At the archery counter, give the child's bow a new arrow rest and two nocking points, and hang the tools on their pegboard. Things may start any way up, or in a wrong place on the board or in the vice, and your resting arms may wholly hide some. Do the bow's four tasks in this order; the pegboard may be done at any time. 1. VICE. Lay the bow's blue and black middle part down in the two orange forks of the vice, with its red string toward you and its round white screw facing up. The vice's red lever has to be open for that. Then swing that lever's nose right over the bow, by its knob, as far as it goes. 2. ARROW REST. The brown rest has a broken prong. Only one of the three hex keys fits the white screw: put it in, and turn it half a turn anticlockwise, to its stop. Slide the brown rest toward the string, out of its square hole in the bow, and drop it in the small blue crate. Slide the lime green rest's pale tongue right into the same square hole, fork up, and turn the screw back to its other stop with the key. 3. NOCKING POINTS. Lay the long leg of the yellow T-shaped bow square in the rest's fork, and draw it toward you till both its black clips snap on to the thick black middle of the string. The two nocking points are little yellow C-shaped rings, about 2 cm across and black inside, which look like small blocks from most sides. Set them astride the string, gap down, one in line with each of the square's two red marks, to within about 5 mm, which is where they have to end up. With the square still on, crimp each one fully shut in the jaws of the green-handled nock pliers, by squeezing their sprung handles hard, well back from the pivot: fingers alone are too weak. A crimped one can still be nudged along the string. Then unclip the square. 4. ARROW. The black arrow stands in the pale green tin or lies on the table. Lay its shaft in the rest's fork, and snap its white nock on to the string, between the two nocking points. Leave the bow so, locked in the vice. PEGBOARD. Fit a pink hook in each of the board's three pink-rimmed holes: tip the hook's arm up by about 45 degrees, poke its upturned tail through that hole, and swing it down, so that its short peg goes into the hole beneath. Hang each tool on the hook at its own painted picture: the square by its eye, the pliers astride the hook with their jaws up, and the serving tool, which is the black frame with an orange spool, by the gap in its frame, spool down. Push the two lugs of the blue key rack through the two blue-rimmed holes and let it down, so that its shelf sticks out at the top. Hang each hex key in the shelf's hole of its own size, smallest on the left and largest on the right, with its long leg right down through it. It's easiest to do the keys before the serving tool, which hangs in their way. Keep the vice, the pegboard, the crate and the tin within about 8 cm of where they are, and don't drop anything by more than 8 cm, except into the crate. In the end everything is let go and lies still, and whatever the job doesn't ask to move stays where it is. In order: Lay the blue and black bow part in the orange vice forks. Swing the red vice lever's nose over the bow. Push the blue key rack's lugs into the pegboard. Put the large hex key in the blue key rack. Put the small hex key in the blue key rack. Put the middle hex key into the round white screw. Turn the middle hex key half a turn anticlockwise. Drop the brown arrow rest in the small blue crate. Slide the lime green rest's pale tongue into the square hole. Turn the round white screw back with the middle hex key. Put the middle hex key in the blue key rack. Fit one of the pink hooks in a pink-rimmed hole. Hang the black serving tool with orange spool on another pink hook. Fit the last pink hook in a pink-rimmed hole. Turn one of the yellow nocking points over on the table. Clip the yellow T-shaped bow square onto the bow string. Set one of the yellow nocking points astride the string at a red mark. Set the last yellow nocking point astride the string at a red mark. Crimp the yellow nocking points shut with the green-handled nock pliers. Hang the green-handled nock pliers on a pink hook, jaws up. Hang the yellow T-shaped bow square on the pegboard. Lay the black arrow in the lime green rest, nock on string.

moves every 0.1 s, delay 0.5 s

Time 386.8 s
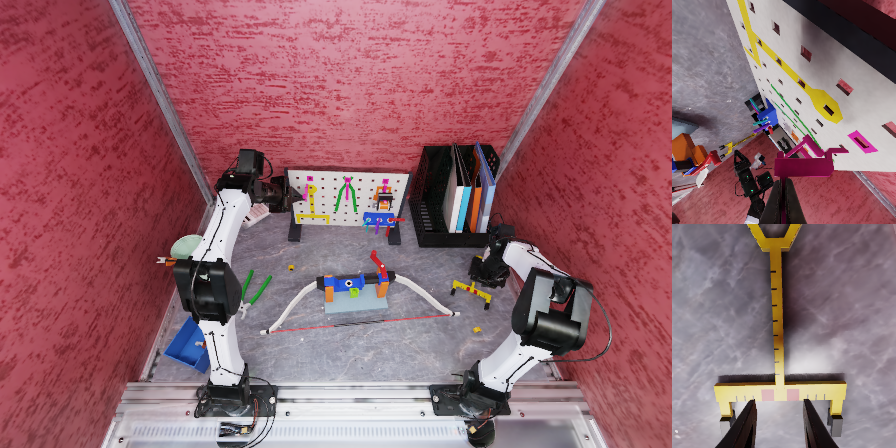C551 R622709361508599513589499454032 L478654402568559543503439579005

L506499494498502497496
L506499494498502497497
L506499494498502497497
L506499494498502498497
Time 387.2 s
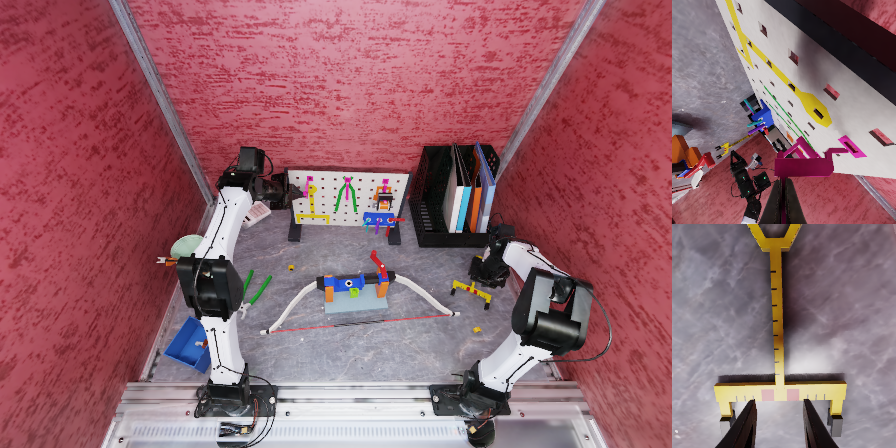C551 R622709361508599513589499454032 L479653404569558544503438578005

L505500495498502498497
L504500496
L503501497
L501501498
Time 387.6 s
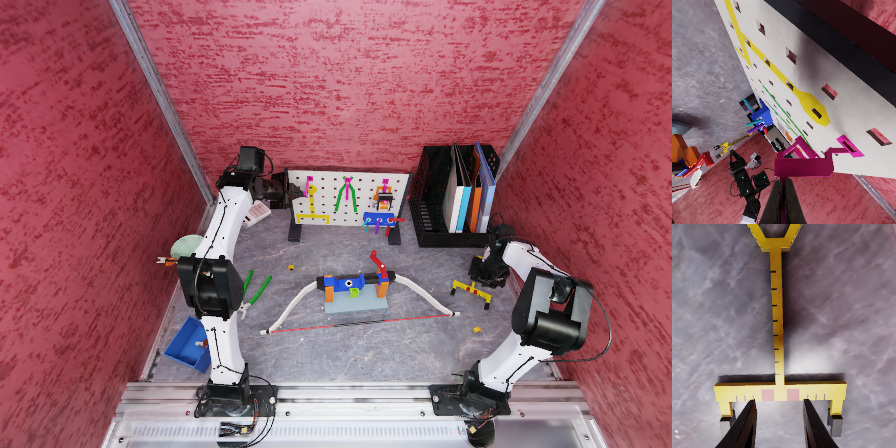C551 R622709361508599513589499454032 L479653404569558543502438579005

hold
hold
hold
hold
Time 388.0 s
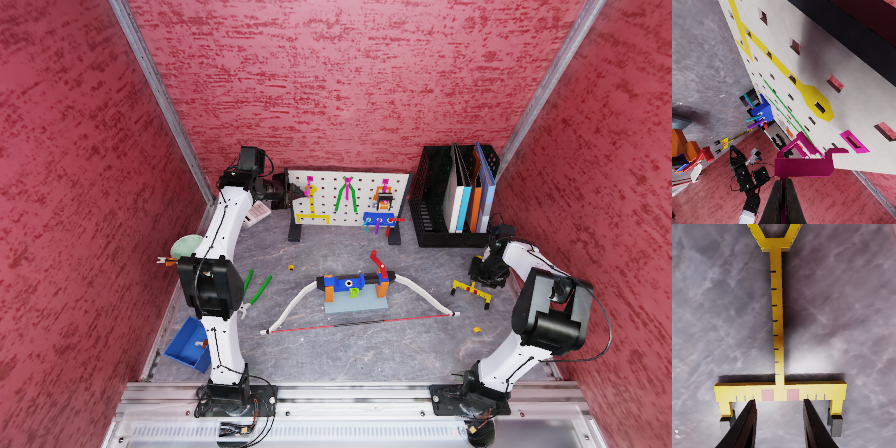C551 R622709361508599513589499454032 L480653404571557542502439579005

L500500501
L501500503
L501500504500500501497
L501500506500499502497
